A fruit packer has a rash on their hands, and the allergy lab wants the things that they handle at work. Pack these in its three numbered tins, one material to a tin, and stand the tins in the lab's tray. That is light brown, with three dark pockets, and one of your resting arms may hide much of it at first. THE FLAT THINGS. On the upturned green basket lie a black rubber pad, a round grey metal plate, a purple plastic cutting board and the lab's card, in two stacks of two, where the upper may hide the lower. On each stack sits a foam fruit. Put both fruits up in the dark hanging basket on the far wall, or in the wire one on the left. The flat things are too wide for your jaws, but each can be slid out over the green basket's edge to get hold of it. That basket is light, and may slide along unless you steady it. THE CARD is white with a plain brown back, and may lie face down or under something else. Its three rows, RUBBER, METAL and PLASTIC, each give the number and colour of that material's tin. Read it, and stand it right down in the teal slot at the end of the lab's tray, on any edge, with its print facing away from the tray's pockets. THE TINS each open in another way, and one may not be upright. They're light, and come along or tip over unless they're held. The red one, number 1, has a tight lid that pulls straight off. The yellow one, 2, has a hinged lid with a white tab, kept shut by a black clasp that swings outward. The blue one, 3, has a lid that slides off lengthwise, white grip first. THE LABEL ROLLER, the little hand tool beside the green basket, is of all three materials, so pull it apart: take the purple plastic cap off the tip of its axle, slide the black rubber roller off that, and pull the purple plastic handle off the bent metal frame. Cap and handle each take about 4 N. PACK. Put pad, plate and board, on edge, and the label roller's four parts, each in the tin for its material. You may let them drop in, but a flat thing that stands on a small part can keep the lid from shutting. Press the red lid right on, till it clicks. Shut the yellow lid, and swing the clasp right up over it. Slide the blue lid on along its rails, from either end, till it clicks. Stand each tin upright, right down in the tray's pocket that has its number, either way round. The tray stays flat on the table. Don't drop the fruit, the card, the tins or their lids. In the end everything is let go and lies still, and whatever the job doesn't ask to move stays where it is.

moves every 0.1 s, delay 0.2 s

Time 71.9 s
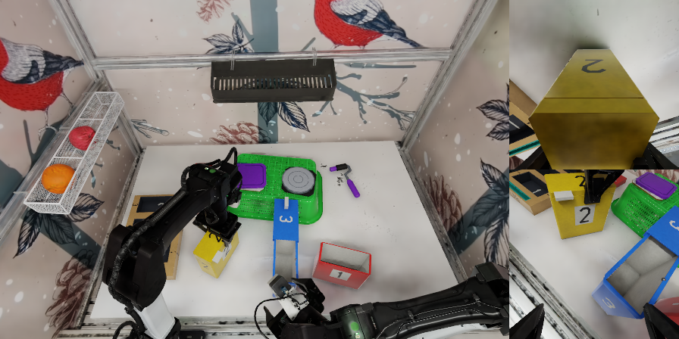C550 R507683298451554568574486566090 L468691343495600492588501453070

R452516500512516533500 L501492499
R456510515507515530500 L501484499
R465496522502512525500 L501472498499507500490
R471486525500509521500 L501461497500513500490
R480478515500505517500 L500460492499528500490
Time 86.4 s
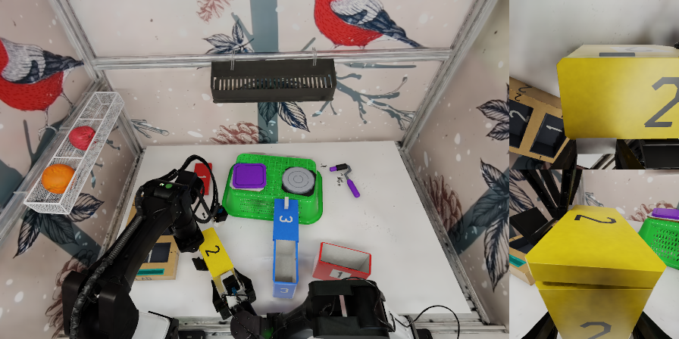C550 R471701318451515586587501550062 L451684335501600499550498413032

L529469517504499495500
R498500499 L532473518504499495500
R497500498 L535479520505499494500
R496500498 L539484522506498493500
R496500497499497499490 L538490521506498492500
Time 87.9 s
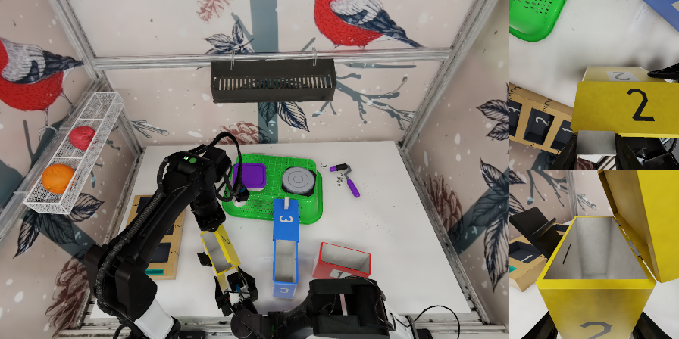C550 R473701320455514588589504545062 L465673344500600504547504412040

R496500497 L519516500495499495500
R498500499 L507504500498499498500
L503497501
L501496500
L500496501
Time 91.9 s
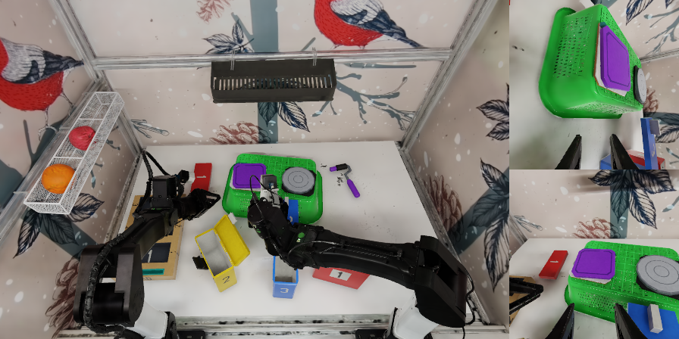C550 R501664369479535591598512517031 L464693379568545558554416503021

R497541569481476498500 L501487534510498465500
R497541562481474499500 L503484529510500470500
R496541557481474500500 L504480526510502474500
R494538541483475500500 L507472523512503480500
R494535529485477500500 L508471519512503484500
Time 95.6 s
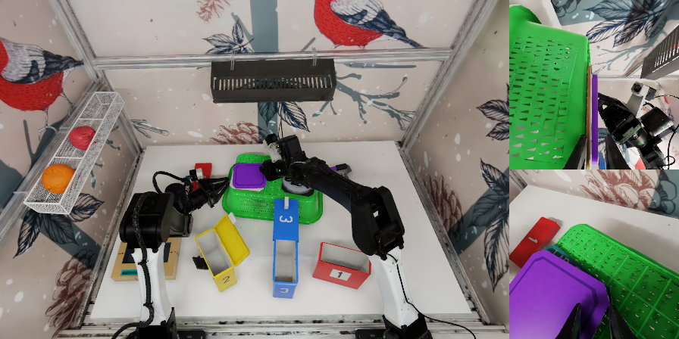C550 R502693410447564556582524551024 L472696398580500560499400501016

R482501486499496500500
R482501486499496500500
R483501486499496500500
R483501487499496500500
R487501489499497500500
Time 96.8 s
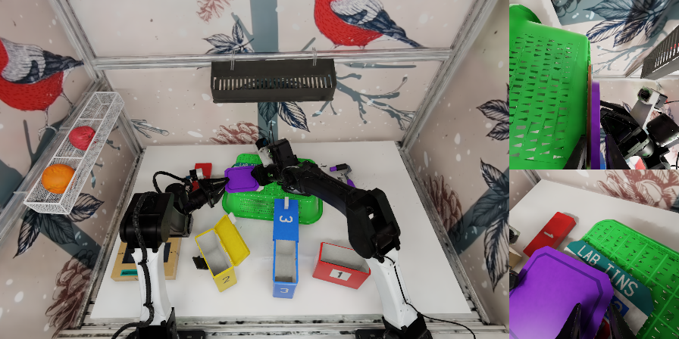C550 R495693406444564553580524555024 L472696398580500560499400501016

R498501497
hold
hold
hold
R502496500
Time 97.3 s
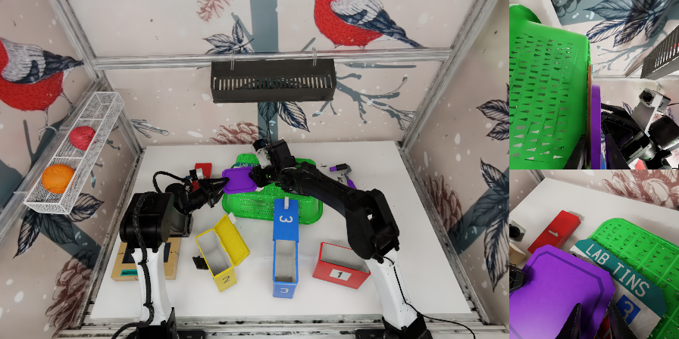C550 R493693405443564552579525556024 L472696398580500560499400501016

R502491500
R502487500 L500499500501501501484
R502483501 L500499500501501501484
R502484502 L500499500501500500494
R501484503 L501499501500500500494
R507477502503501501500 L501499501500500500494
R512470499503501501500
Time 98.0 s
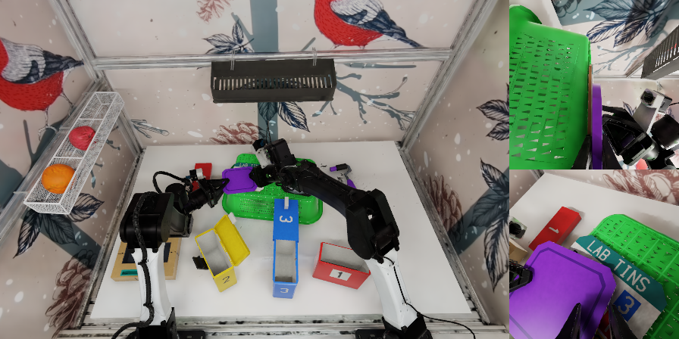C550 R493693403444566550579525556024 L472696398580500560500400501007

R516464498504501501500
R519459495504501501500
R515460497505501502500
R512462501506501503500
R510469504505501503500
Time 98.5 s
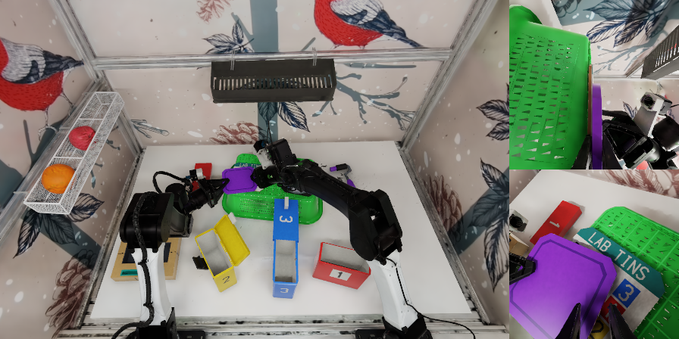C550 R495692401444568548579525556024 L472696398580500560500400501007

R509474504505501502500
R509475504505501502500
R509474504505501502500
R508475504505501502500
R505480503504501502500
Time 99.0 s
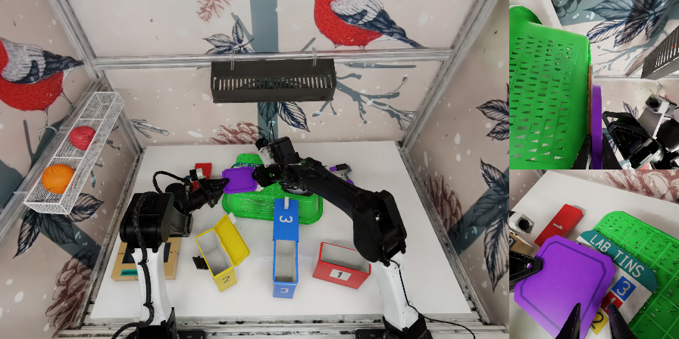C550 R496688401444567548579525556024 L472696399580500560500400501007

R501490501
hold
R498504501
R498505501
R498504501
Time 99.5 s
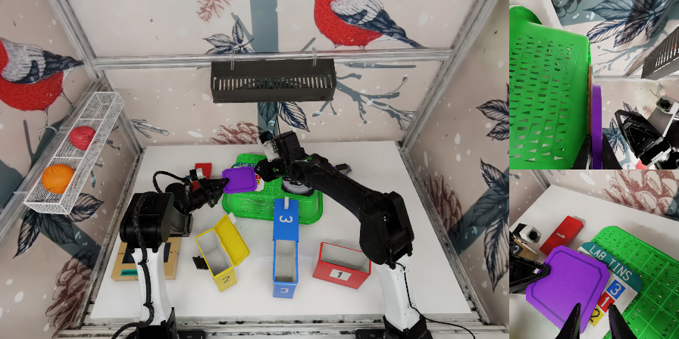C550 R498682401443564552579525557024 L472696399580500560500400501007

R498504501
R499504501
R499504501
R499504501
R499504501
R500504501
R500504501 L500491500
R500505501 L499483499
R500504501 L492476494502496508494
R500504501 L485470490504492516494
R500504500 L474462479506487525494
R500502500 L463462473507484532494
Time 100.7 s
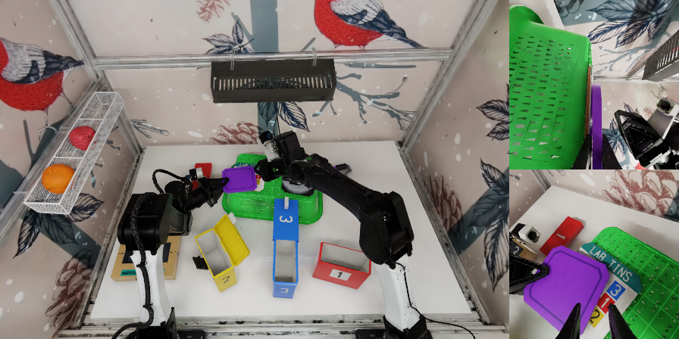C550 R498682402443564552579525557024 L471694398579504561503400503007

L455467465503480537494
L453474460499477540494
L456479451494475542494
L458483444489473543494
L464486436484472543494
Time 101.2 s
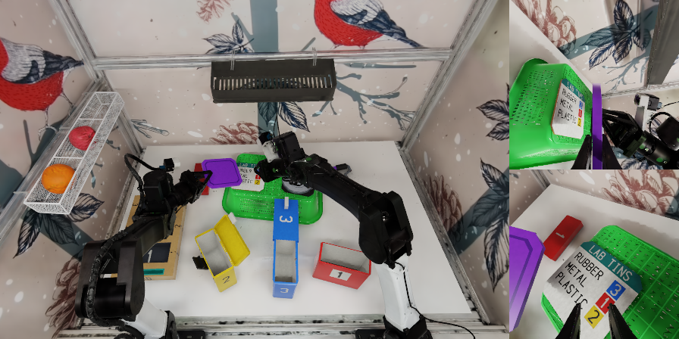C550 R498683402443564551579525557024 L457668386554524580544410498007

L470483432481472543494
L478480428478473540494
L481481425476473538494
L487492424473476534494
L488501425472477530494
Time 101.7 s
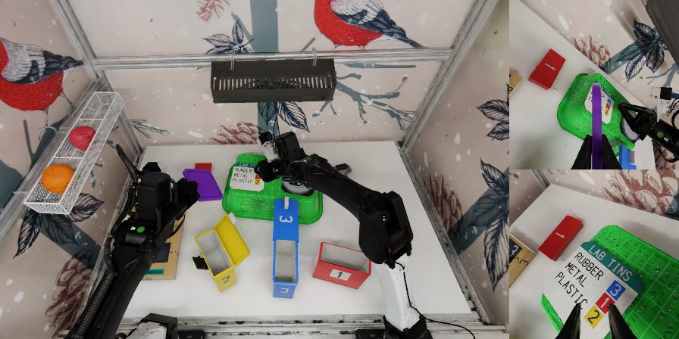C550 R498683402443564551579525557024 L454653361514552584577441524007

L489513428471481525494
L491519431470485522494
L488524442474490516494
L486525453479494511494
L484524468485496506494
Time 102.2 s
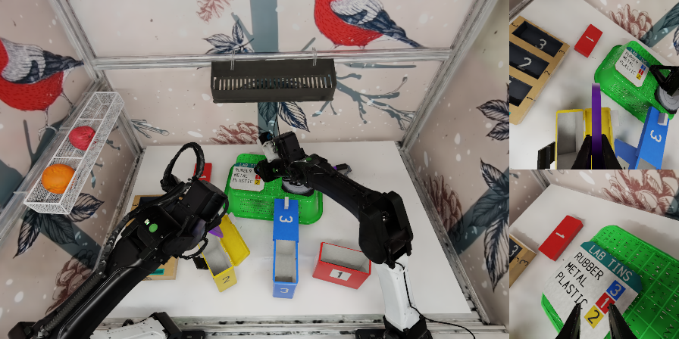C550 R498683402443564551579525557024 L462653338493576564586472543007

L488523478489498503494
L491519486492499502494
L492512490495499502494
L493505494
L493504494
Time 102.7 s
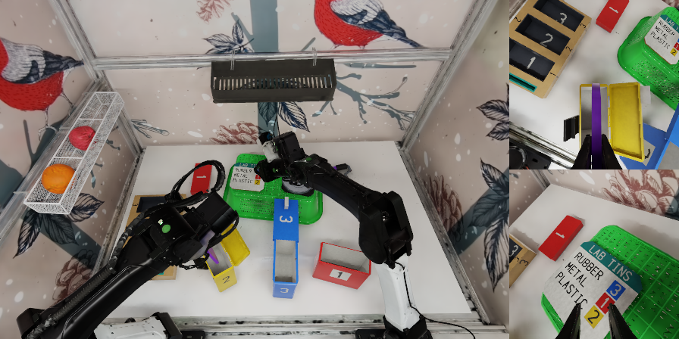C550 R498683402443564551579525557024 L461660329487585551586485548007

L493504495
L493504495
L493503496
L495502497
L497501498
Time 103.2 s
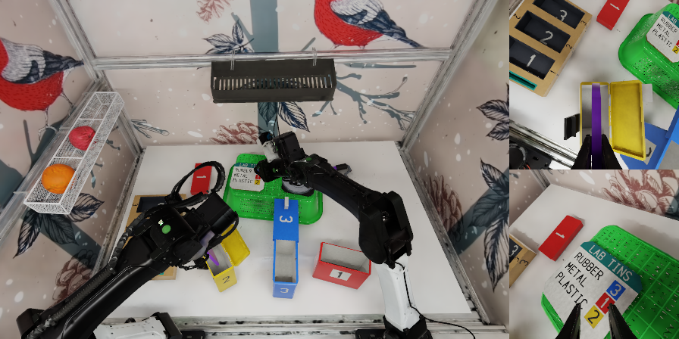C550 R498683402443564551579525557024 L460661328487586550586485548007

L498500500
hold
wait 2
L500504502
L500508502
L501513502
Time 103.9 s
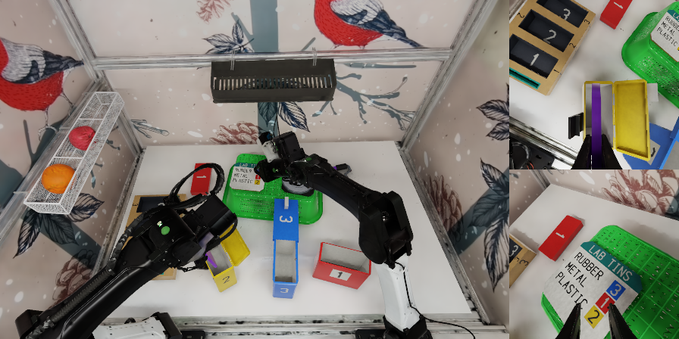C550 R498683402443564551579525557024 L459662327486586549586486549007

L503513504
L505514505
L506514506502501498494
L506516506502500497494
L507517507502500497494
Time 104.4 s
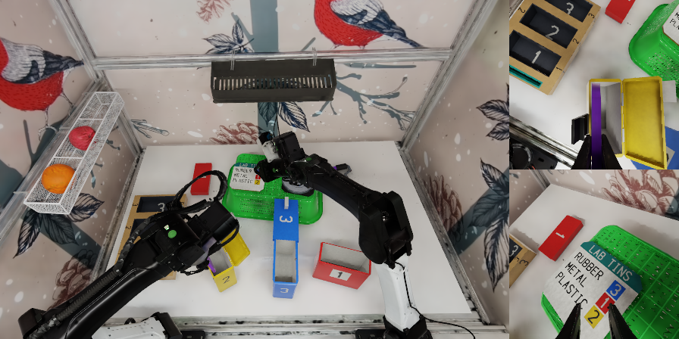C550 R498683402443564551579525557024 L458669327483587547586490549007

L508522507502500497494
L509527508503500497494
L509527508503500497494
L510523508503500496494
L510511508504500496515
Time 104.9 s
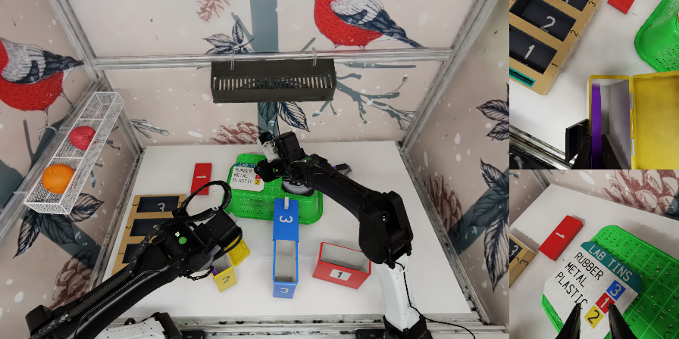C550 R498683402443564551579525557024 L459680327482587546587492549007

L508503507504500496515
L506498506503500496512
L504499504
L503500502
L503501501
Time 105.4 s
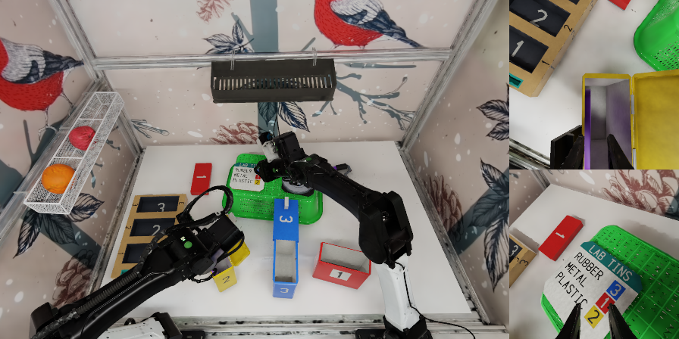C550 R498683402443564551579525557024 L461682329485586548586487549020

L502501501
hold
L501494498
L501488496
L502482495
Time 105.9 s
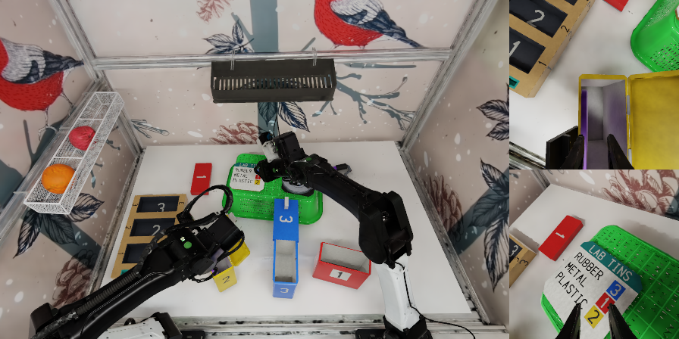C550 R498683402443564551579525557024 L461682329486586549586486549020

L502478495
L502483496
L500491496
L499495497
L500496498
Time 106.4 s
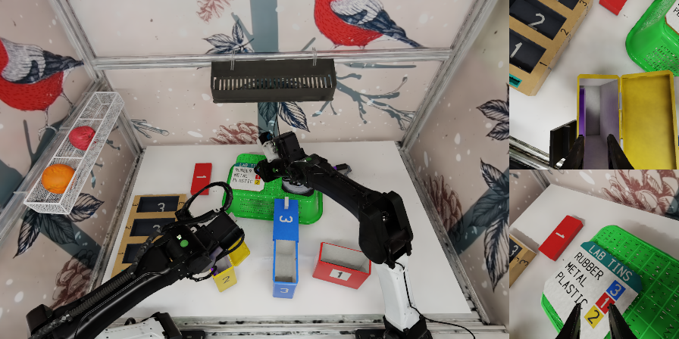C550 R498683402443564551579525557024 L462678328487586550586485549020

L500495499
L501495500
L501496500
L501498500
hold
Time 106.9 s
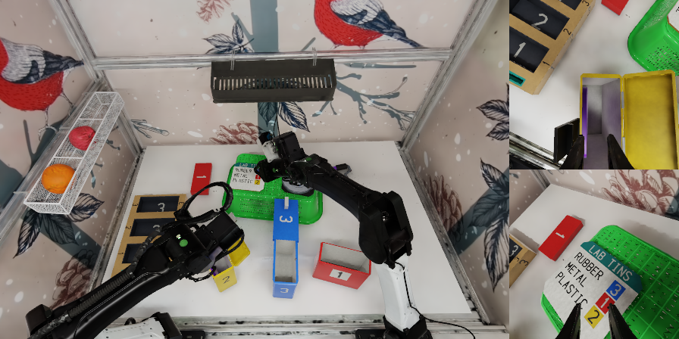C550 R498683402443564551579525557024 L462677328486586549586485549020

hold
hold
hold
R508491499506497497500 L504491506501502501500
R515481497512494495500 L508483512501503502500
R539471492526488490500 L521476529503508503500
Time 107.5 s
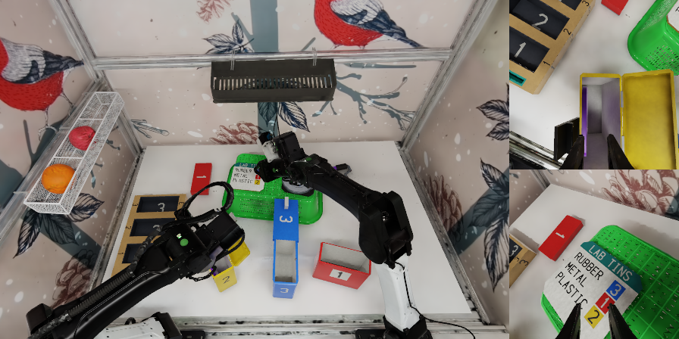C550 R498683401443564551578524557024 L462676328486586549586486549020

R561453490540483488500 L529476543504512504500
R578443491554478486500 L538483557505517504500
R580439495564474485500 L543488566506520504500
R572454493568471482500 L549496570507523501500
R563469489569469479500 L553500572507526499500
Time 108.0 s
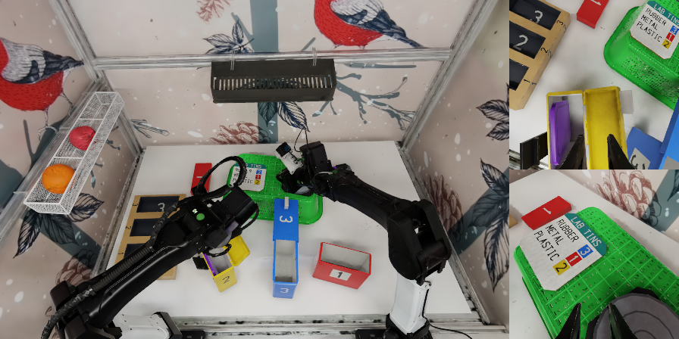C550 R524681394445556562569488572024 L474668344488584553592488538020

R553484487570468477500 L555506572508529496500
R546490485571468476500 L557508574509531495500
R533495484571469477500 L559511574511533493500
R522505485568470476500 L561512574512535491500
R507509486559474479500 L562513573513537489500
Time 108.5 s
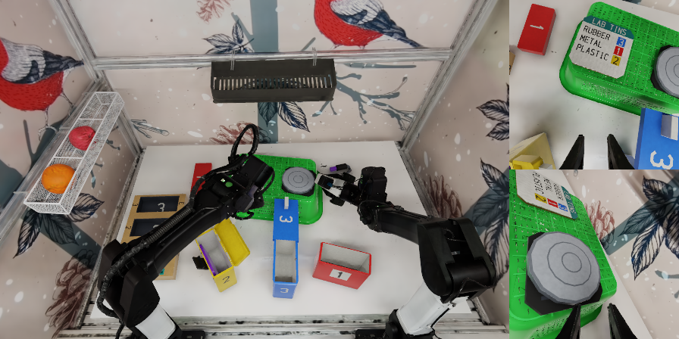C550 R553686390435524572535426557024 L491674370504582557599488510020

R499505487551478481500 L563513573514538487500
R491496490542482485500 L559510566515536486500
R489494493534486488500 L554508558515535486500
R488494499526490491500 L546503545514530487500
R486495505520493494500 L539500537513526487500
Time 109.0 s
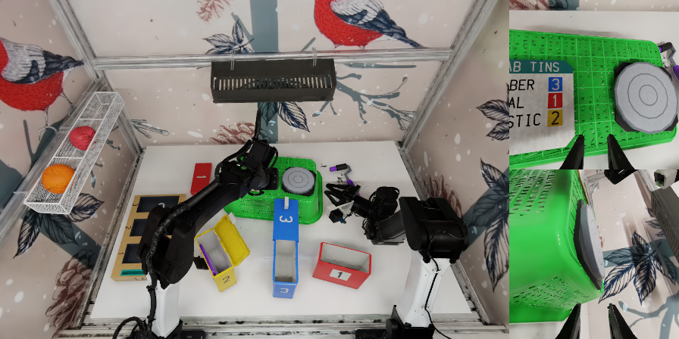C550 R555696388421506562507402517024 L510687394534576555594478473020

R489494504514496496500 L529499526512520489500
R492495501509497498500 L522501519510516491500
R494496499505498499500 L516502513509512493500
R496497499503498499500 L512503511507508494500
R496499499 L508504509506506495500
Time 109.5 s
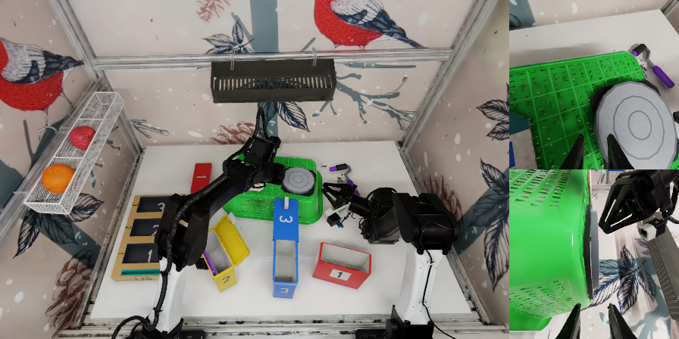C550 R553695389420500559501400501024 L519692403551569552584473453020

R496499499 L505507507505505496500
R496499500 L503508506504504496500
R497499500 L502509504503504497500
L502508505503504497500
L502506505503504498500
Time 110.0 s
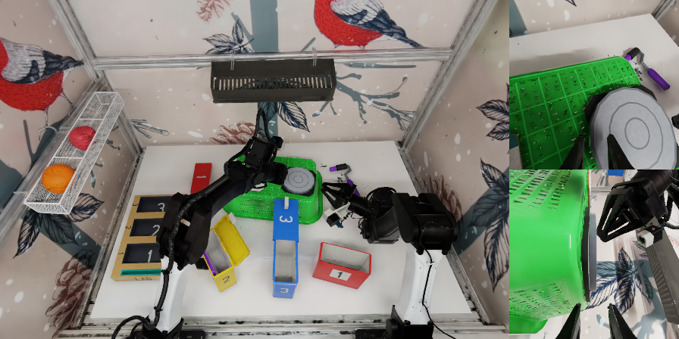C550 R552694389419499558500400499024 L520692404553566553583472451020

L502506504502504498500
L501507504502503498500
L501506503502503498500
L501503502
L502499501
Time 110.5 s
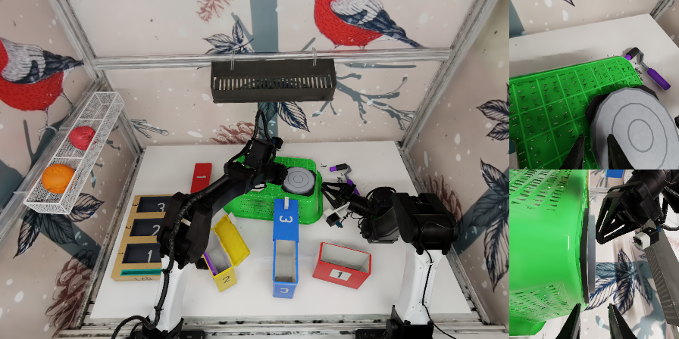C550 R552694389418499558500400499024 L520693404555565552581472449020

L502499500
hold
hold
hold
R497501499 L504501498
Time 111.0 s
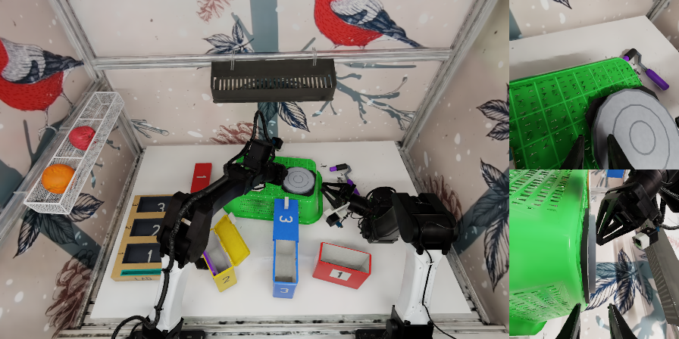C550 R552694389418500558500400500024 L521694405557563552580472447020

R493501499500498500500 L508501496499501500500
R491501498 L512500493
R491501498500498500500 L513500492500502500500
R495501499 L516499490500503500500
R498501500 L517499489500503500500
L517499488499503500500
L520499486499504500500
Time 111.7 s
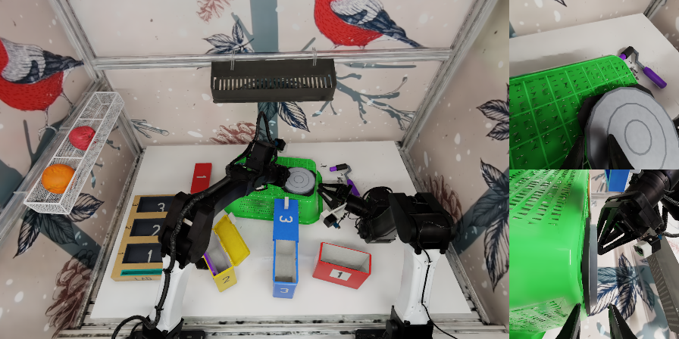C550 R549694388417500556500400500024 L523694404558563552579472446020

L522499484499505500500
L522499484499505500500
L520499485499505500500
L519499485499504500500
L516499487499504500500
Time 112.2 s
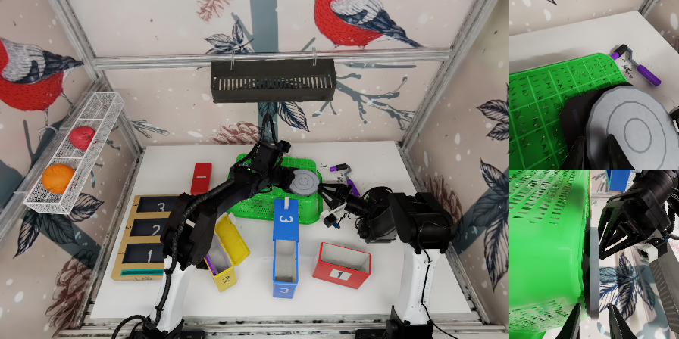C550 R549695389417500556500400500024 L527694401559563550578473443020

L513499490498503499500
L510499492498503499500
L509499492
L509499492
L509499492
L509499492
L508498493
L505498496
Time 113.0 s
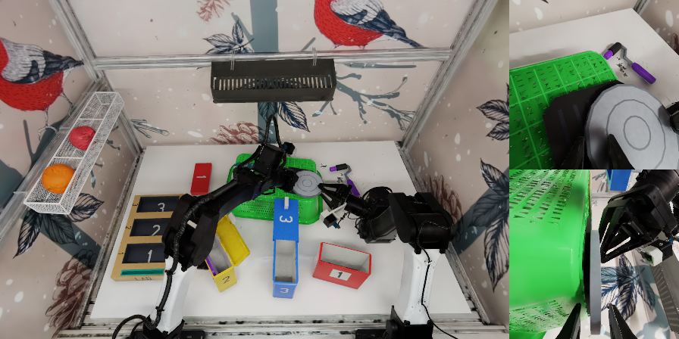C550 R549695389417500556500400500024 L530694399560563549576473441020

L502498499
L499498501
L498499502
L498498503
L498499503
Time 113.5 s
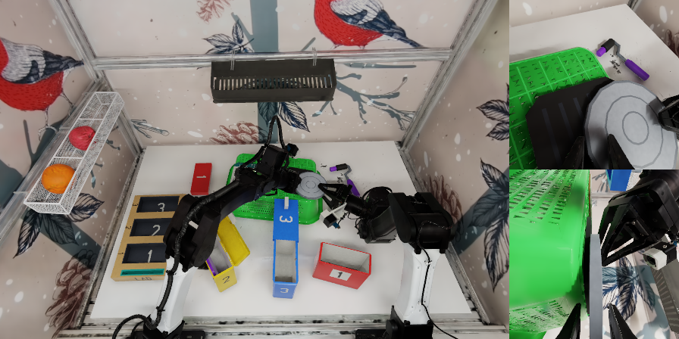C550 R549695389417500556500400500024 L532694397561564546575471440020

L498498503
L498498502
L498498502
L498498502
L498499502
L498494502
L498489502
R500499500500499500477 L498485502
R500500500500500500477 L498482502
R501500501500500500492 L498485502
R502499501500500500494 L499488501
R502499501500500500494 L492485497
R502499501500500500494 L486479494
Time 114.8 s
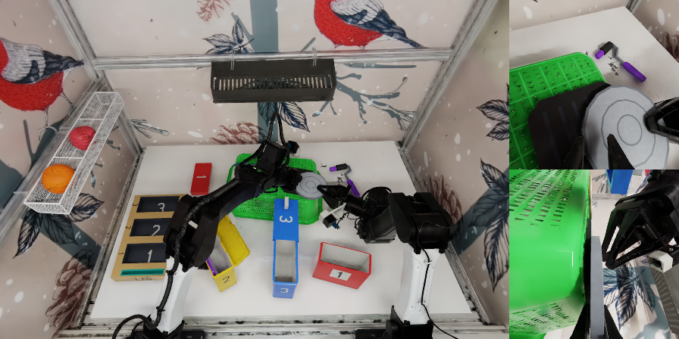C550 R548695388417500555500400500008 L532691397562564546575471440020

R502499501 L482473492
R502499501 L479467491
L482470494503499500500
L486478496503499500500
L490488497
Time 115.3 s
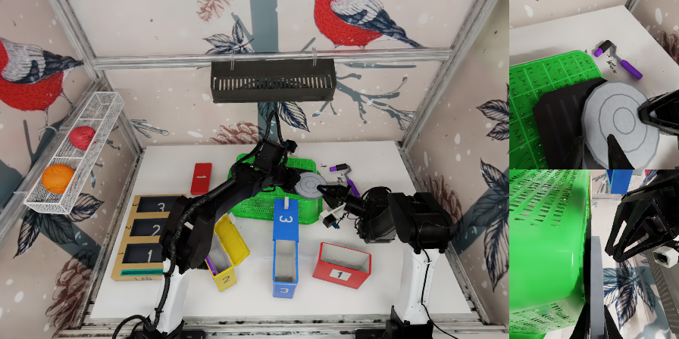C550 R548695388417500555500400500008 L529686395562564545575470441020

L491493497
L492492497
L492491497
L493490498
L494489500503499500500
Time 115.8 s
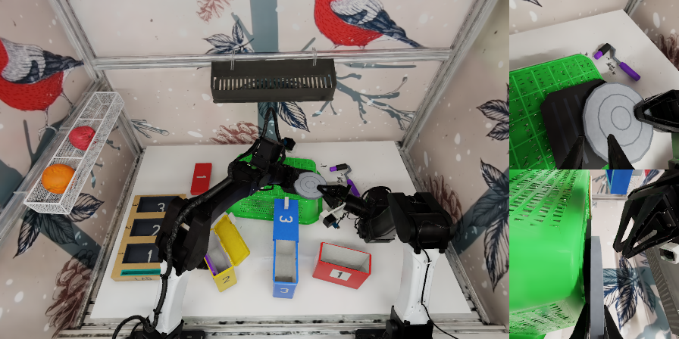C550 R548695388416500555500400500008 L528686394561565545575470441020

L497492502
L498498502
L500502502
L500503502
L500503502
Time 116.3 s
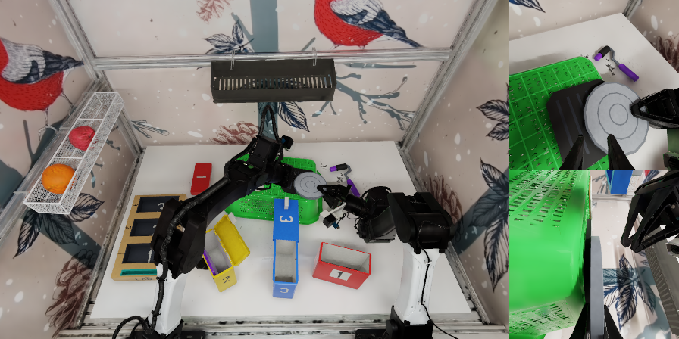C550 R548695388416500555500400500008 L527683394561564546575471440020

L501502502
L501501502
L501501501
L501502500
L501502500
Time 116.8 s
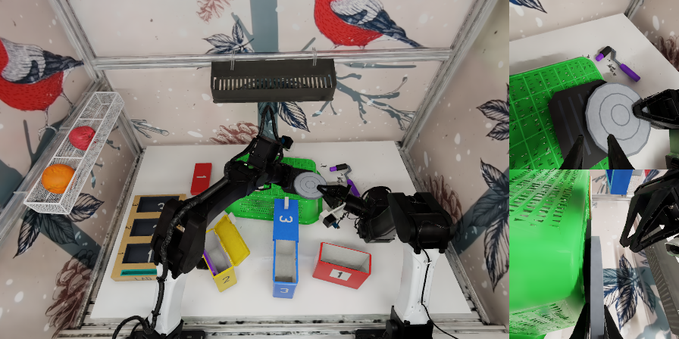C550 R548695388416500555500400500008 L527683394561564547575472441020

L501502500
L501503500
R500492500 L501503500
R500484499499501500493 L501502500
R508479492495505497493 L501502500
R517475484491510493493 L501502500
R526474471485516491493 L501502500
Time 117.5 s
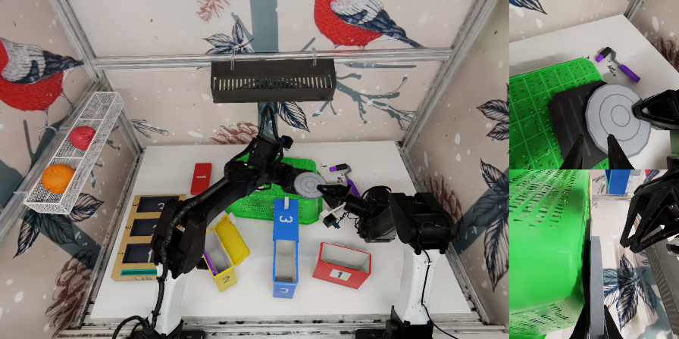C550 R548693388416502555500400503008 L527682395561563547575472441020

R534478464479521489493 L500502500
R532487458472524491493 L500502500
R528496454466525492493 L500502500
R521505449461525495493 L501502500
R517511445457526497493
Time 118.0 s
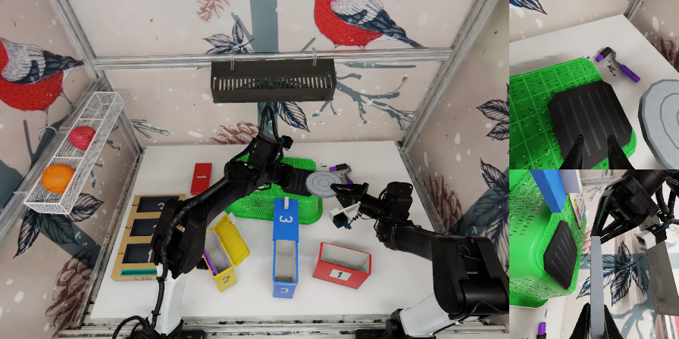C550 R556674374430518569493402519008 L527682395561563547575472441020

R510511438452526499493 L500502500
R507503435451527500493
R506495428449527501493 L500502500
R506494421447528502493
R510500418446526502493
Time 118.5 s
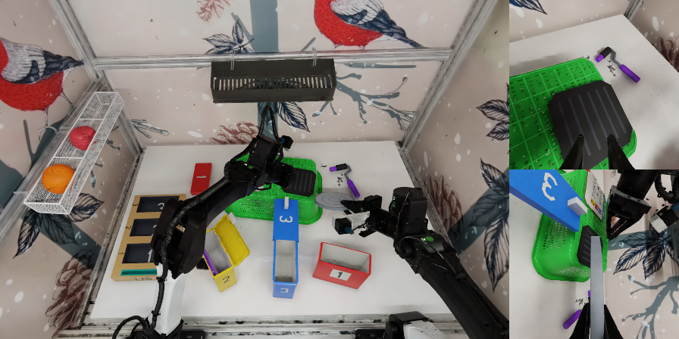C550 R556667352447551568503421561008 L527683395561563547575472441020

R513504419446524502493
R517510430453520501493
R515512441460515501493
R512517455468510501493
R508516464474506502493
